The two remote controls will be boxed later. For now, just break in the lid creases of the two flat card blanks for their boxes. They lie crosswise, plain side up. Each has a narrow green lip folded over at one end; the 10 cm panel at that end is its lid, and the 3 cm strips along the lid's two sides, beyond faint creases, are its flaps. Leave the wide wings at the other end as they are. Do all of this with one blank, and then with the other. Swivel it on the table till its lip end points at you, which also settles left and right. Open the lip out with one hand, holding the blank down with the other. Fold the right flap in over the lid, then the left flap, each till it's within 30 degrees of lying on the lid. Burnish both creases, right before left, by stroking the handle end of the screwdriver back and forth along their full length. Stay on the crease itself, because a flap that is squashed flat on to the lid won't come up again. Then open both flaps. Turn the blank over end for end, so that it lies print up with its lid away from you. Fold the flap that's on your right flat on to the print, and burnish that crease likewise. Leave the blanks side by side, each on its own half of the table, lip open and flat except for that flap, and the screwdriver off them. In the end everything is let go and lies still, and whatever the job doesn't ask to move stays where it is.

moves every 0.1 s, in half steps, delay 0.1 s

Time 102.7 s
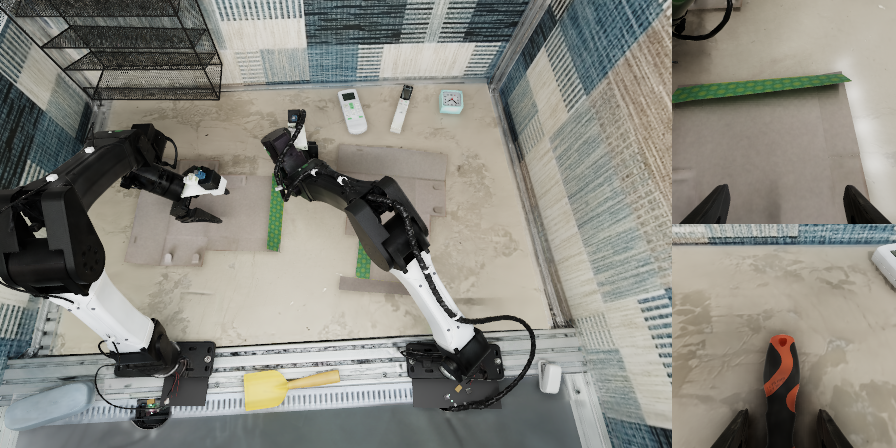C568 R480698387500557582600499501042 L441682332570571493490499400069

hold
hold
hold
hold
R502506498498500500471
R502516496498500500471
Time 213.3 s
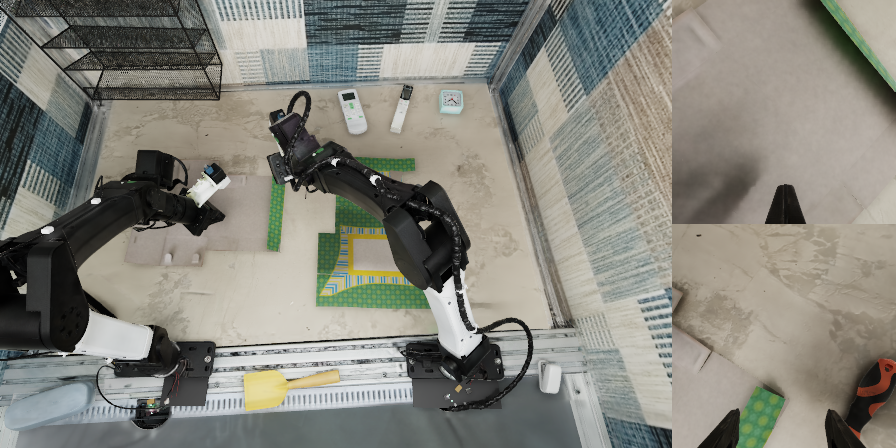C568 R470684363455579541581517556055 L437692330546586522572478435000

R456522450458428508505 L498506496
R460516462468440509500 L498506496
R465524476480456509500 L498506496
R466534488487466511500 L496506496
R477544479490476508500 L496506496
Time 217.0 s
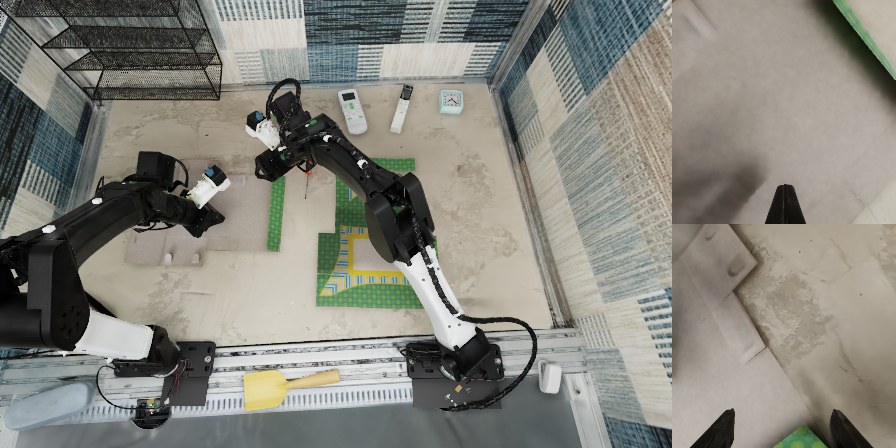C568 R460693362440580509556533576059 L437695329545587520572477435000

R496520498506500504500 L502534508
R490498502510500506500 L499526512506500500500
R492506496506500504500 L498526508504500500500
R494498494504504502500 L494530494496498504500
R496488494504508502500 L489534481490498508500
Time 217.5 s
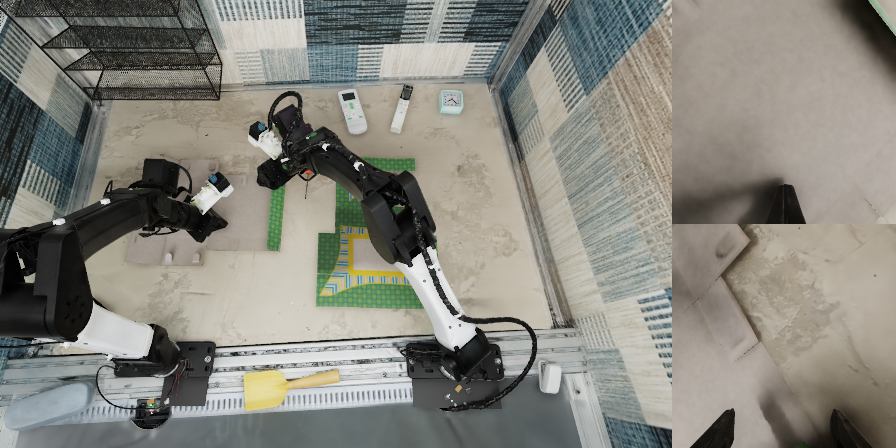C568 R460697361438578512554531578059 L437699328546586520571477434000

R511494482500520496500 L487528485490498510500
R525500471494532490500 L484522489492496510500
R546506452483544477500 L486522489492498510500
R563514441473554469500 L488524489492498508500
R569514425466562464500 L488524489492498508500
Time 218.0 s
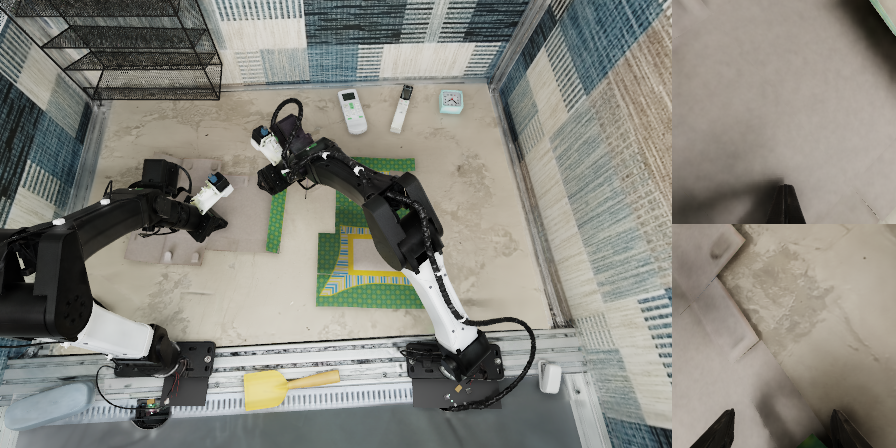C568 R463697357446582521570529565059 L437699328547586519571476434000

R574516411460566462500 L486524489492498510500
R569516399456568464500 L486524489492498510500
R563516389453568466500 L486524491494498510500
R555516382453568470500 L484524493494496510500
R548518376453568474500 L484524493494496510500
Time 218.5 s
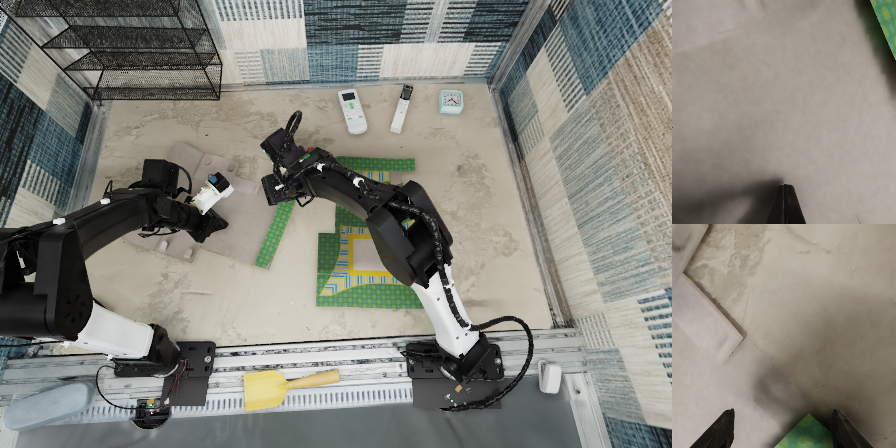C568 R470697347465591524591526533060 L438699328548586518571475434000

R540518374455570478500 L484524493493496512500
R536518377457572480500 L486522493494498510500
R535520385461574482500 L486522493494498510500
R535518391465576484500 L486522493496498510500
R527516395471576487500 L486522493496498510500
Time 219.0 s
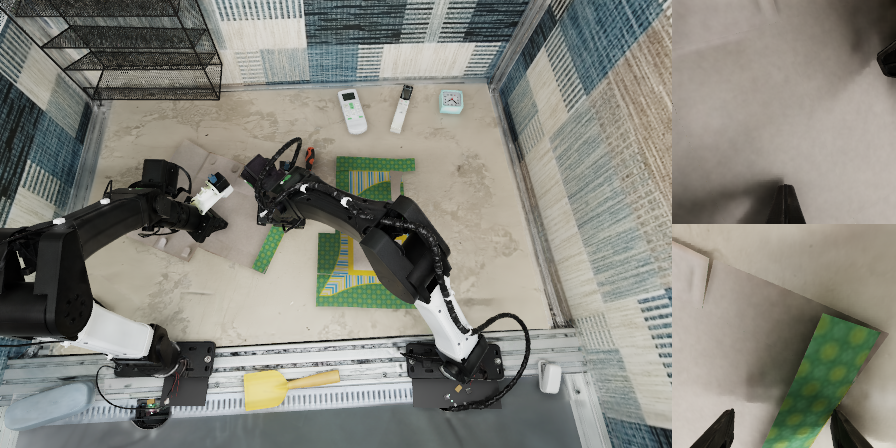C568 R469698329478596518597524492060 L438699328547586518571475434000

R523520395473574485500 L486522493494498510500
R512516400477566487500 L486522493494498510500
R508514406480560489500 L486522493494498510500
R500500500500500500500 L500500500500500500500
R500500500500500500500
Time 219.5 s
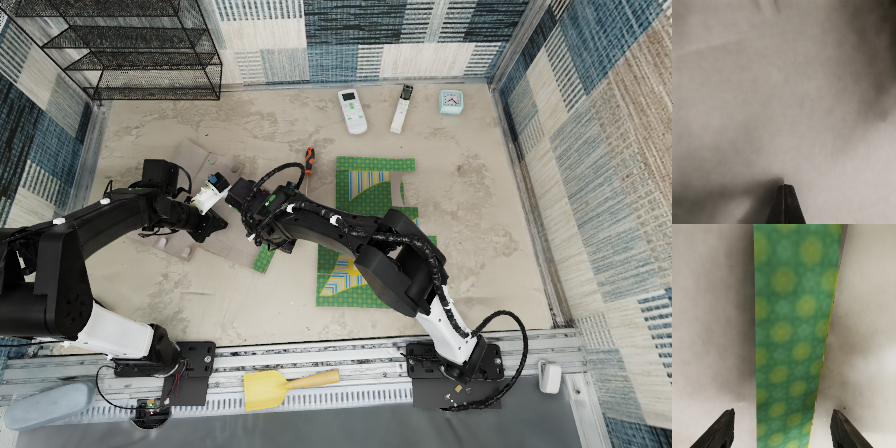C568 R465698317481597516591523467059 L438699328547586518571475434000

R511500523502488500500
R515502525
R513502519
R511502513
R512502511
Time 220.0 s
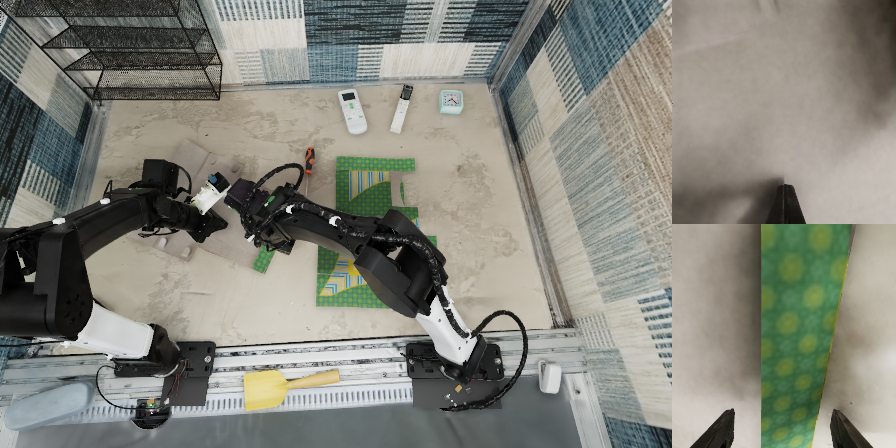C568 R466698319480597515592524470059 L438699328547586518571475434000

R512502509
R512502511
R529512473493522488500 L488522489494498510500
R551522438483542477500 L479540479489496518500
R531514435487548483500 L483532485491496514500
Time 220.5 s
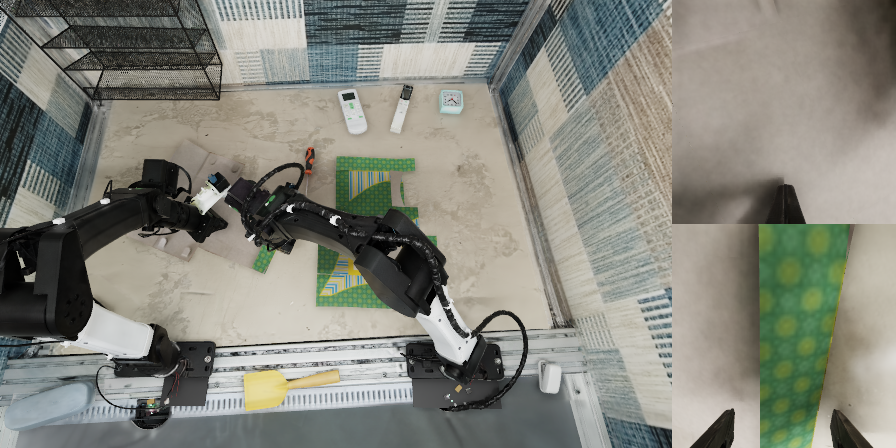C568 R466698319480597516590524464059 L438699328547586518571475434000

R509504430491544488500 L484524491493496512500
R499494434492528492500 L484524491493496512500
R496486446494518496500 L484526491493496512500
R525490475496512492500 L486518499498496510500
R552494494497508488500 L490512508500498508500
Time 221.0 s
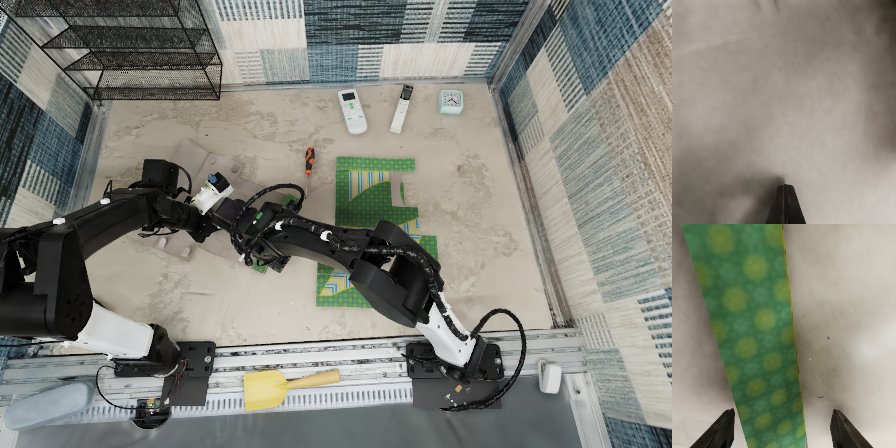C568 R464699310485598515585520451059 L438699328547586518571475434000

R558472499497508488500 L494502502498498506500
R556450499496506490500 L498490496496498502500
R536434500498500494500 L495444480488498503500
R520422501502494498500 L490400463482498507500
R499436518506472508500 L491372480494504506500
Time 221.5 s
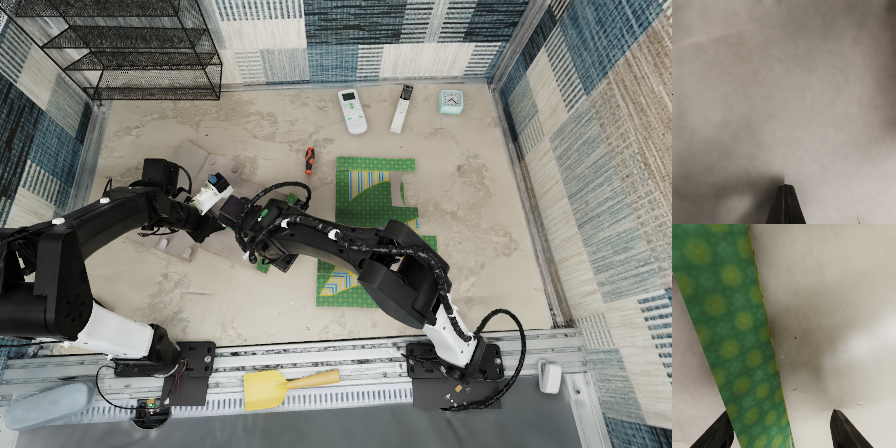C568 R470695310489599513585516450060 L436696325545588513572473436000

R482448537509454520500 L494366502512510503500
R485458571513428533482 L484416463510532506514
R485464601516410543482 L472462419503554512510
R492454628520408549471 L475494391503568520525
R488442642522410555481 L489510381505578522516
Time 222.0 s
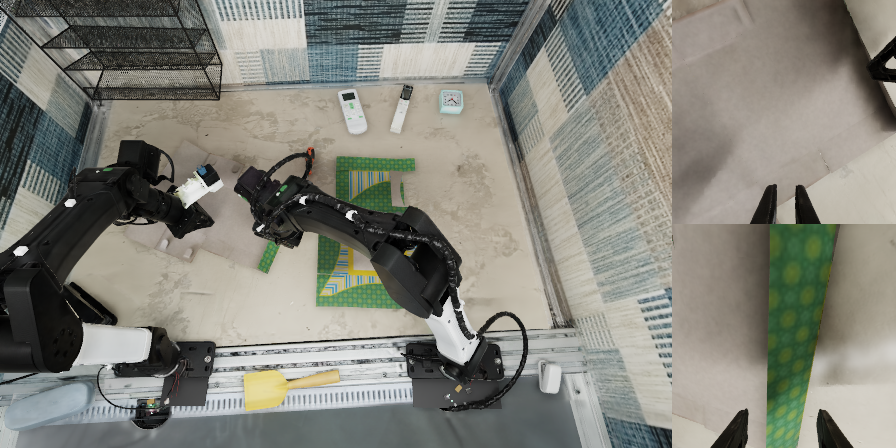C568 R471692325470595509593531482034 L433682319541591510560482422018

R453454620518428547476 L533514399509572520520
R416478596512444539486 L567512425509566516511
R374502532505458524489 L578510449508554510512
R353514481499468516500 L570508463506542504507
R367514466501478512493 L549502478504526500506
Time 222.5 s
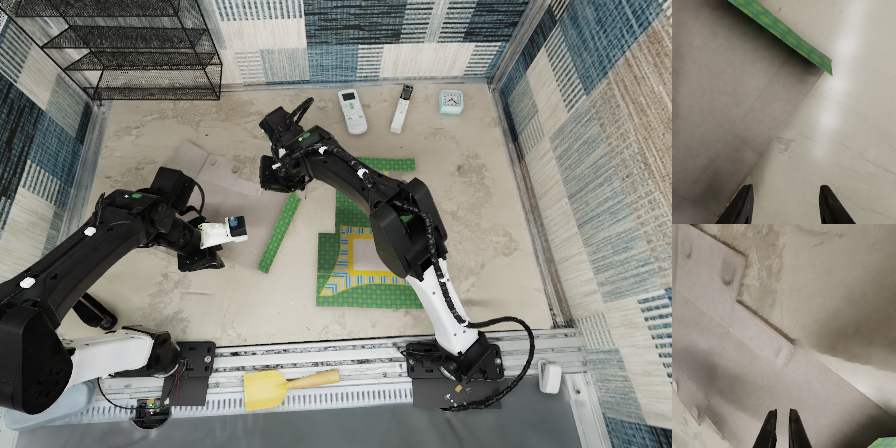C568 R457690348448585506585551513004 L444687302531595494522487403044

R385512469503482514500 L537496488504518498500
R441514485502492510500 L522490499504508496500
R482518503500500506500 L512488505
R500504506 L506488508
R502494508 L506488508
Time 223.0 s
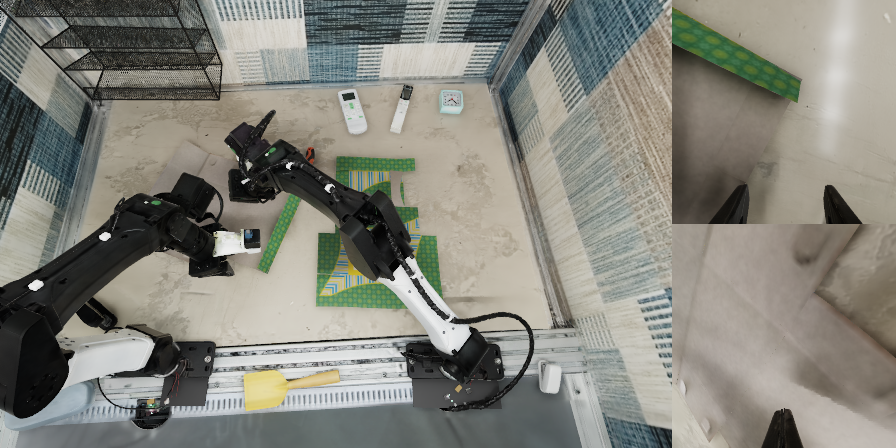C568 R444695343445584503582553521000 L447687300530595493514488402046

R498484508500502506500 L508488506
R496482508500502506500 L508488506
R494482504500502506500 L508488506
R494482504500502506500 L508488508
R494482504 L508488506
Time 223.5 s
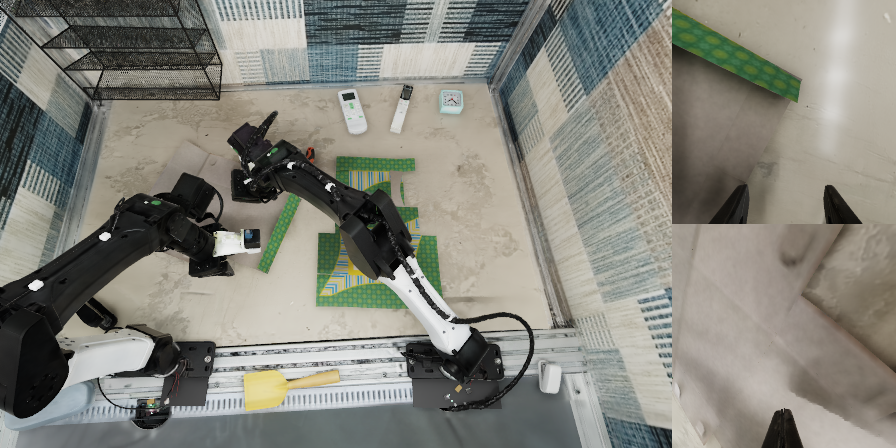C568 R445695344445584503582553520000 L447687300530595493514489402046

R494482504 L508490504
R494482504 L506494500
R494484504 L504496498
R494484504 L502496500
R496486504
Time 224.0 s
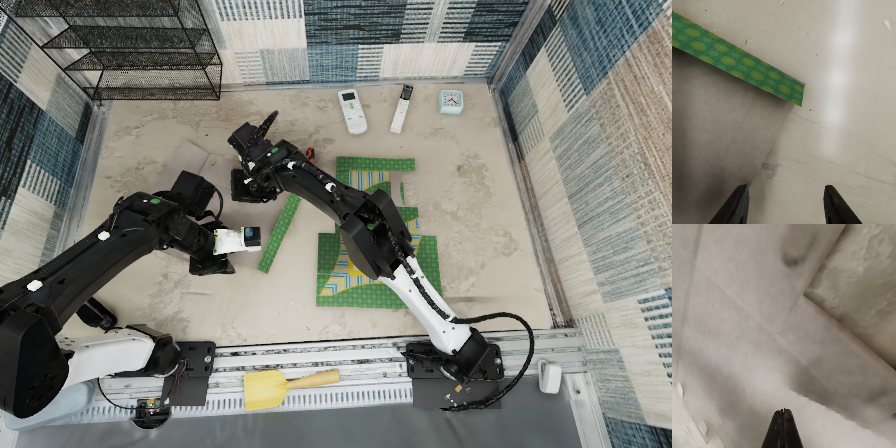C568 R445695344444583502582554519000 L448686301531595494514489402046

R496486502
R498488502
R498488502
R498488502
R498488502
R498488502
R498490502
R500492500
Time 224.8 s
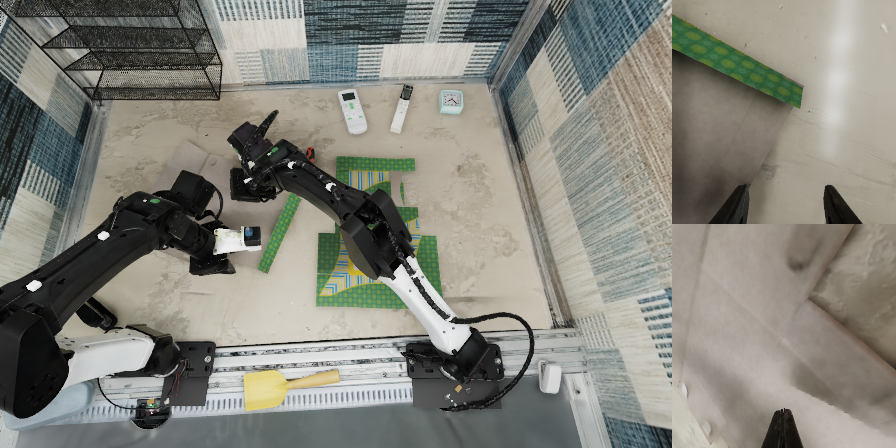C568 R444694344443582503581555519000 L448686301531595494514489402046

R500494500
R500494500
R500494500
R500494500
R500494500
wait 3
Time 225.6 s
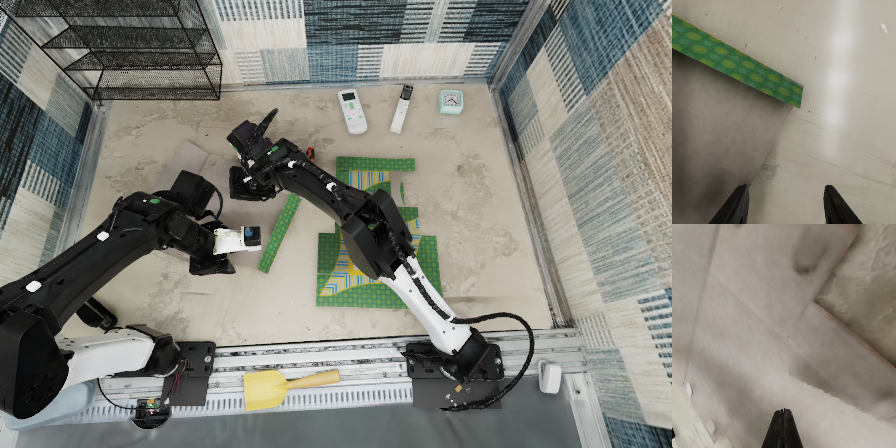C568 R444693344443582503581556519000 L448686301531595494514489402046

R502504498
R502504498
R506468502
R510434504502500502500
R514414509508498508500
R524422507510498510500
R548454500508494508500
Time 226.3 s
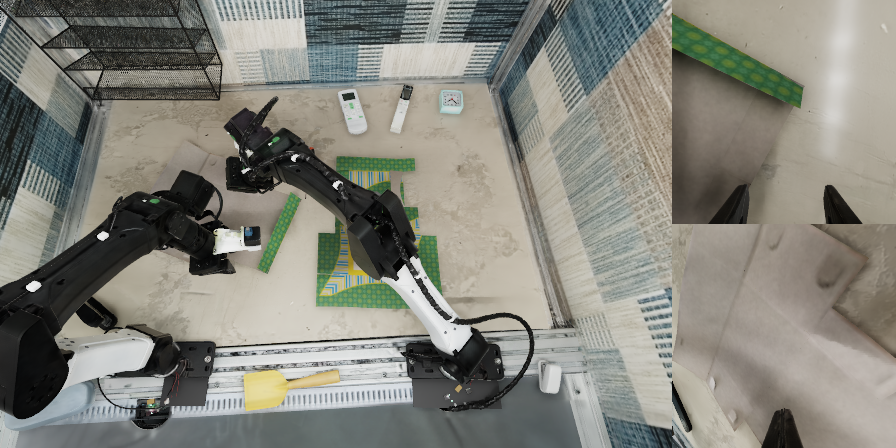C568 R445680346439579507579558521000 L448686301532595494514489402046

R566488495506492504500
R591518488502490500500 L502500504500494500500
R605528487502490498500 L504498510500490498500
R617526483500490496500 L513496519492476492500
R621520481500492498500 L523494527487462485500
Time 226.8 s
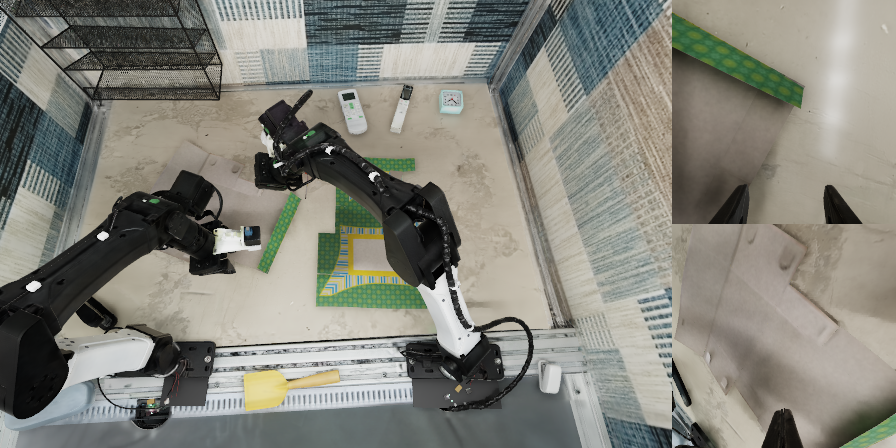C568 R469678343441581505580557520000 L448685302533594495519488403046

R607516483500494498500 L538494544475440477500
R591520482498494498500 L548500554463422472500
R561526487498496498500 L553504570457410468495
R541534486494496496500 L556502581457404466495
R515536485494494498500 L554502585457402466494
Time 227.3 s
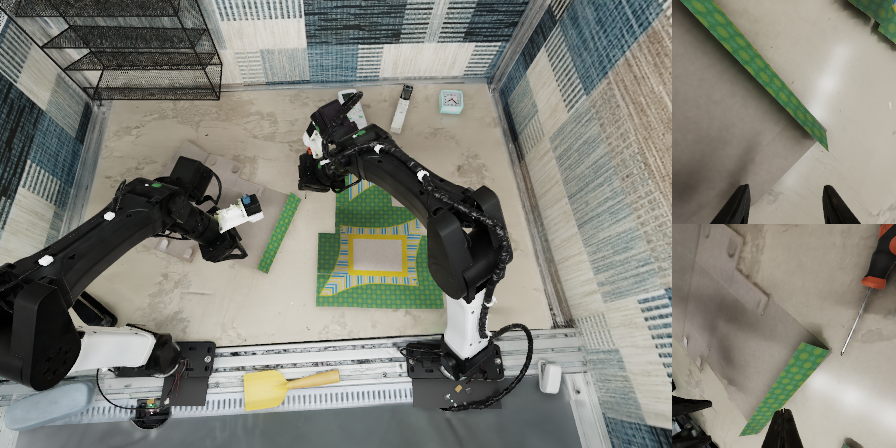C568 R485677342443582507581556518000 L454685311547588495553467422042

R497534488494494498500 L554500589457404466500
R495532486494494498500 L553506578459412468500
R497532488496494498500 L551514568461420470500
R497532488496494498500 L546522546471440477495
R497532488496494498500 L543532530481458483495
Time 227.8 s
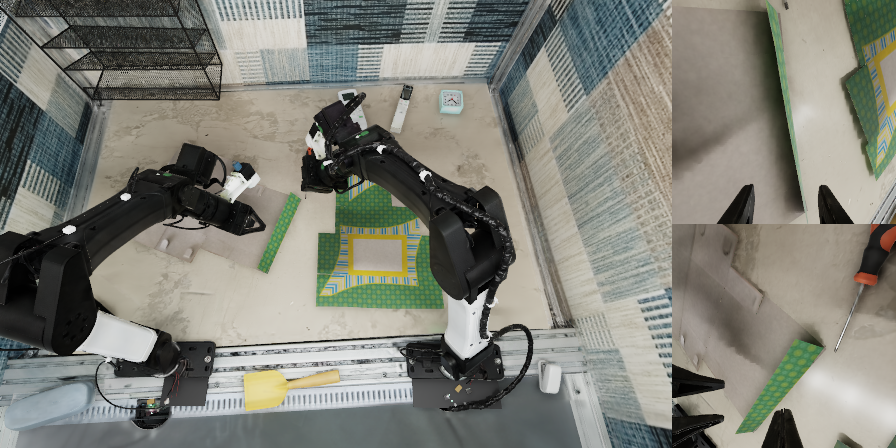C568 R485677342443582507581556518000 L462686325561579505576444466037

R497532488494494498500 L534540504488480491500
R497532488494494498500 L527542485492496498500
R497532488494494498500 L515530489
R496530490494496498500 L506518498
R496528492 L502516500
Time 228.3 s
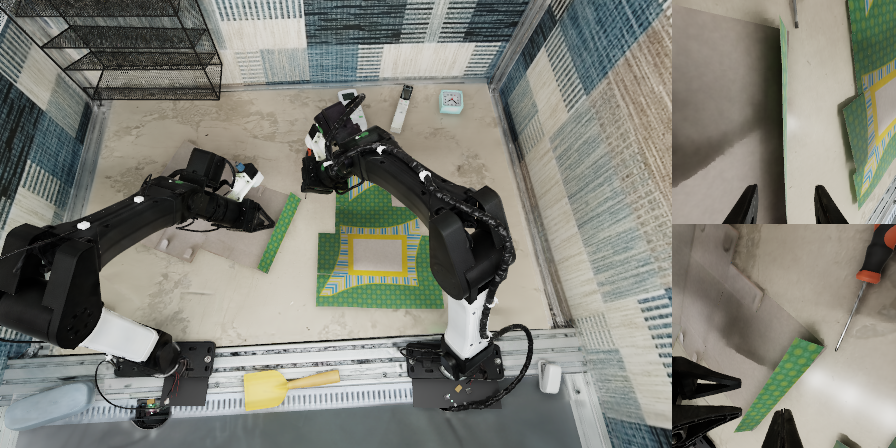C568 R485678341442582505581556519000 L465688324563578506576441473035

R496522494 L504516500
R498514496 L504518498
R498504498 L506516498
L504516500
L506516500
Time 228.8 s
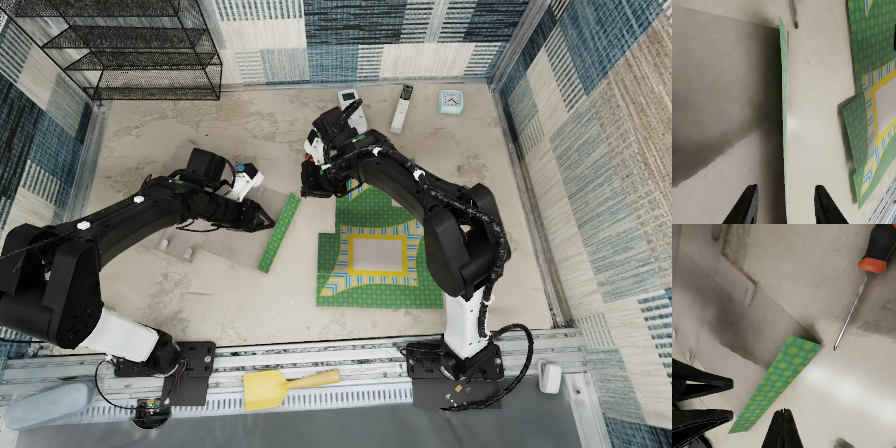C568 R485681341443582503581555519000 L465689324563578506576441474035

L504514500
L504508502
hold
hold
L500504496
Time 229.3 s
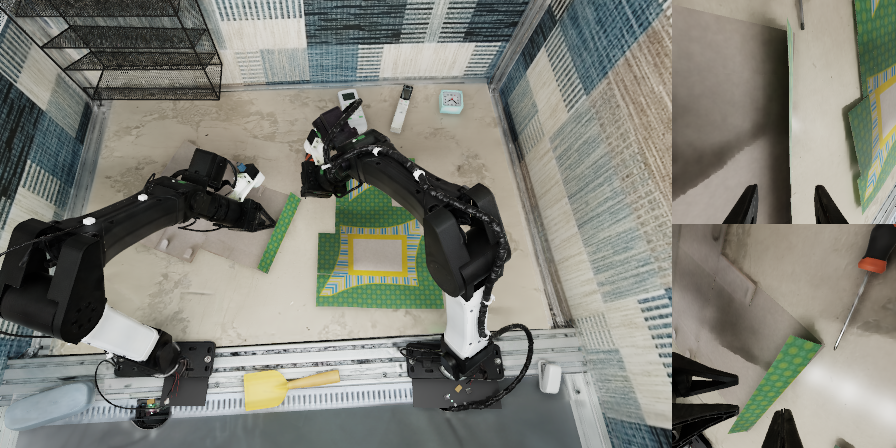C568 R485681341443582503581555519000 L466690325563578506576441474035

L500504494
L500504494
L500502494
hold
hold
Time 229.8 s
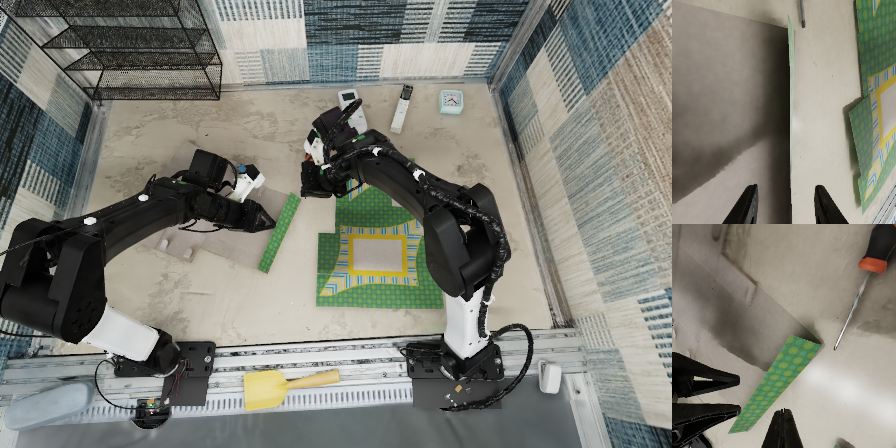C568 R485681341443582503581555519000 L466691325563578505576440474035

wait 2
L510510498502498500500
L522522499502496500500
L526528497502496500494
L524528501504498500494
L516524505506496502488
L512522507506498502491
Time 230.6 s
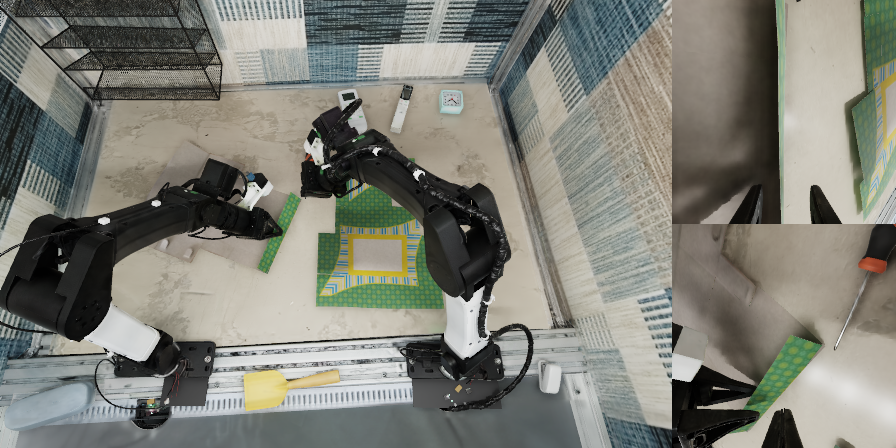C568 R485681341443582503581555519000 L470696321564577503575439475025

L508518506506498504485
L504514506504498504490
L500508510504498504485
L495502514506496504490
L493498520506498504500
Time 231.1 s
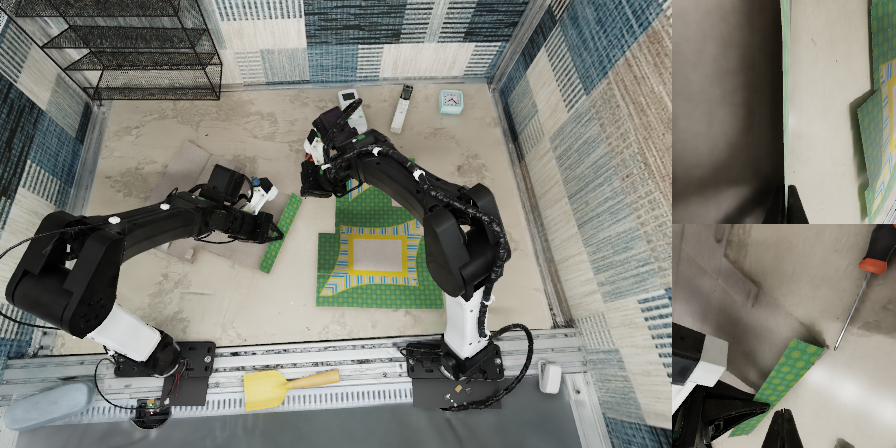C568 R485681341443582503581556519000 L472698320564577503575439475002

L491492522508500502500
L488492505508512502500
L489490485506526502499
L484492465506542502499
L480492449504554500499
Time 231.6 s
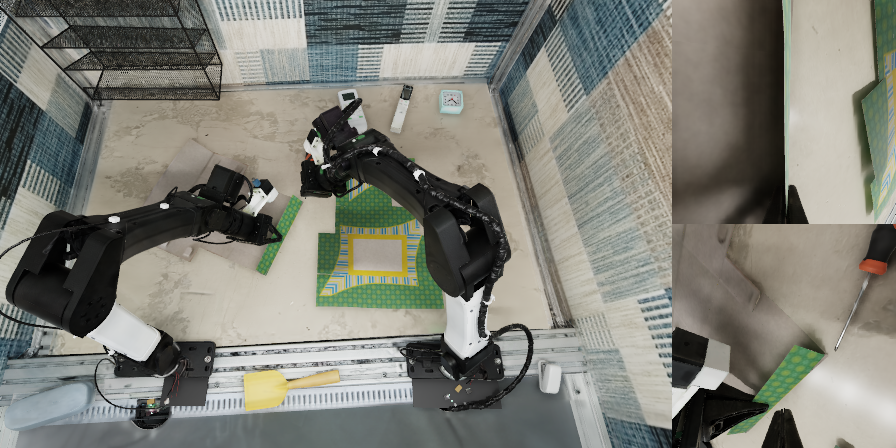C568 R485681341443582503581556519000 L471698318563578498573440468002

L473494439502562498499
L465496434500568498499
L459494436500568496499
L455492436500568496499
L449490438500568498499
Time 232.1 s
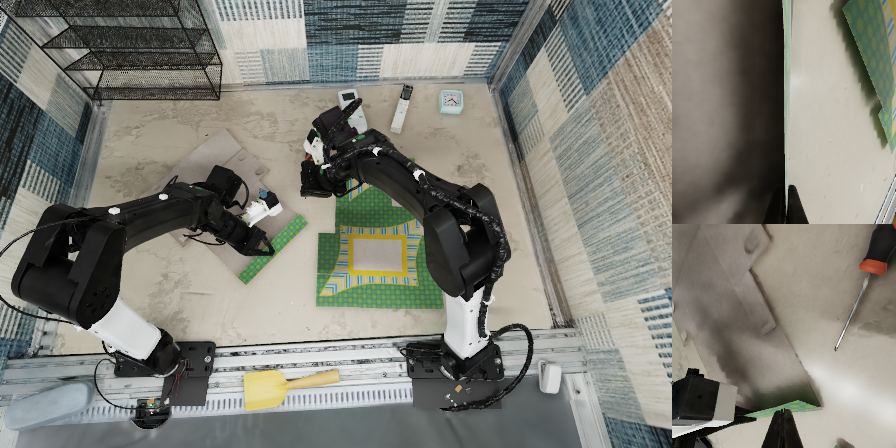C568 R485681341443582503581556519000 L465698307559577475554440441002

L443492439500570498499
L436492447500570500499
L430492453500570500499
L426494459500568502499
L424496463498566504499
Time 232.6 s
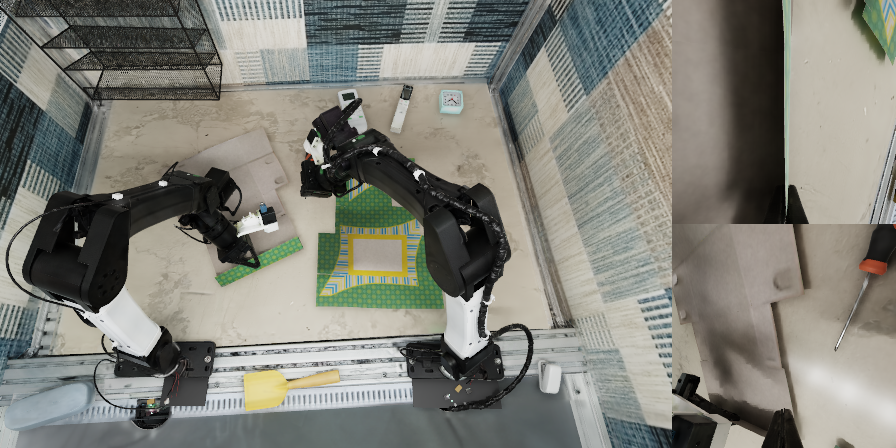C568 R485681341443582503581556519000 L457697301549576458530440426002

L429498473498556506499
L435500481498548506499
L446502490500534508499
L456504496500526508499
R496504500 L468504499500516508499
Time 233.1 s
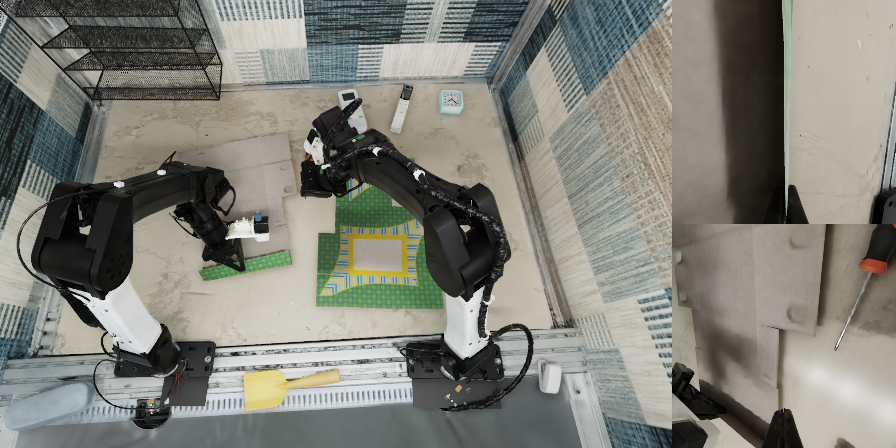C568 R485681341443582503581556519000 L450697300539577449513441420002

R492508502 L478502499500510506499
R476512505500504498500 L483502511508508506514
R461512510500508498500 L485504523514508509513
R427516513500512496500 L487506531536504512521
R401522516502514496500 L488506534555502513511
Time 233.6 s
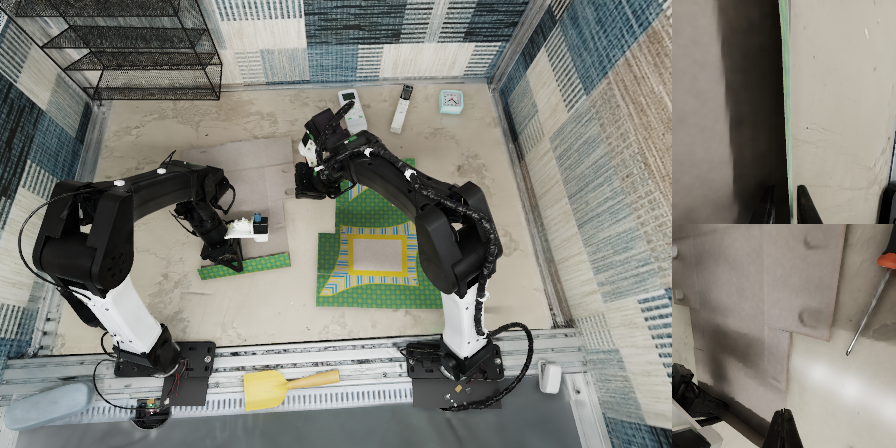C568 R476683340444583502582555517000 L450698300537580453512445417021

R377530515502510494500 L488500540575500515517
R369534512502508494500 L488496551583498516512
R379528517504506496500 L490488542575496513517
R395524517504506496500 L491482524564496511511
R421524520508506500500 L490484508536498508506
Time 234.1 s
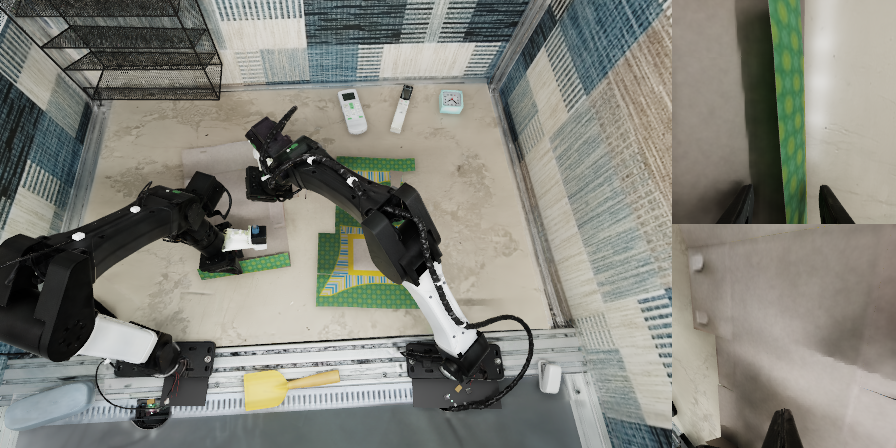C568 R448689341443582503581556519000 L450696302534594490512486402045

R437528523510504502500 L490488500514500505500
R475534519506504500500 L488494503
R497532520506504500500 L488498499500498506500
R509514518504506500500 L490498502500498506500
R509500520506506500500 L490498504
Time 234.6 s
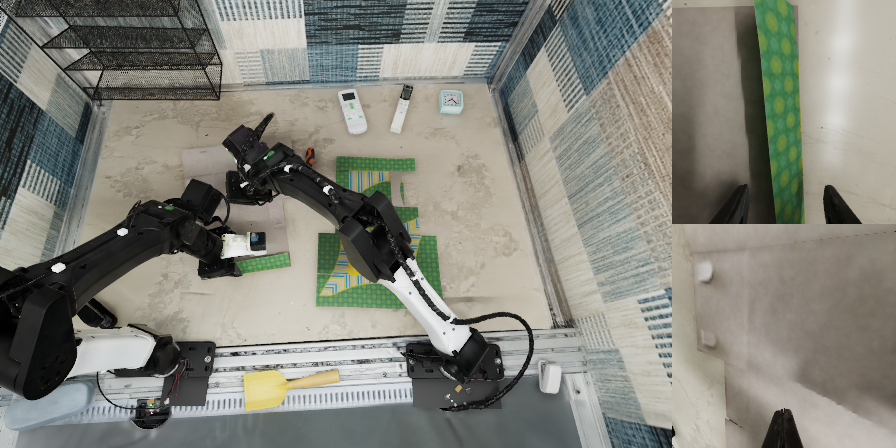C568 R443695341443582503581555519000 L450695302534594493512489401046

R507490522508506502500 L490498504
R507490522508506502500 L490498504
R507490522508506502500 L490498504
R507490522506506502500 L492496502
R507490522506504502500 L494496502
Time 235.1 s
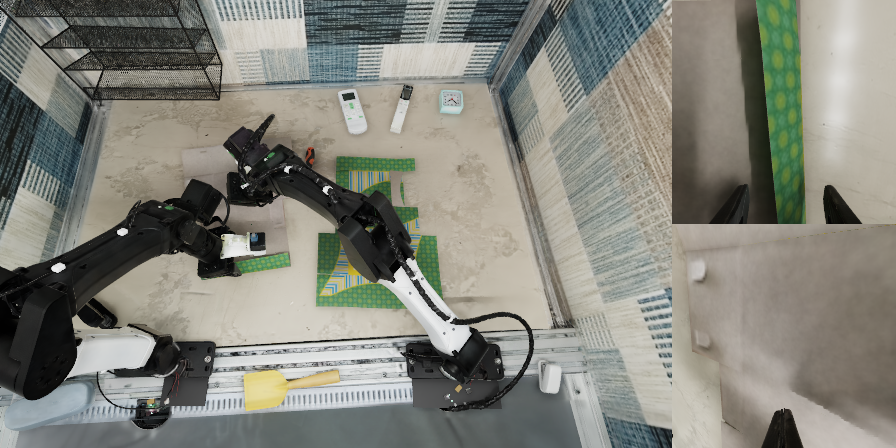C568 R443695342443582503581555519000 L449695302532595493512489401046

R507490522506504502500 L498496502
R505490518506504502500 L500496504
R505492514506504500500 L502496502
R504490510
R500486506
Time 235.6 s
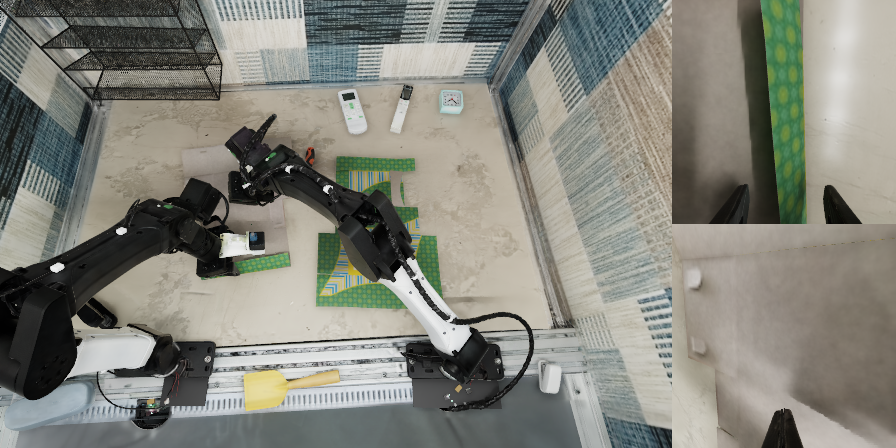C568 R443696343444583505582554519000 L448695302531595494513489401046

R498482504
R498484502
R496484500
R496484500
R498484500
R498488502
